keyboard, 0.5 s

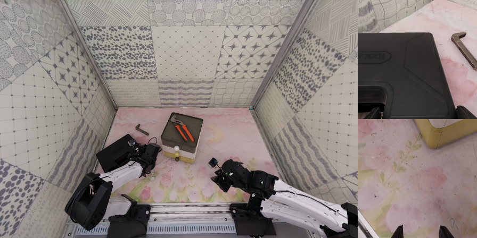R 180 745 238, -44 81 38, 66 1 75, 36. L -255 771 395, -60 47 65, 74 0 68, 75. Camera 878, 0 77 64, 100 0 0

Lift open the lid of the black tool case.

L> a28 r59 w33 k2 l2 x2
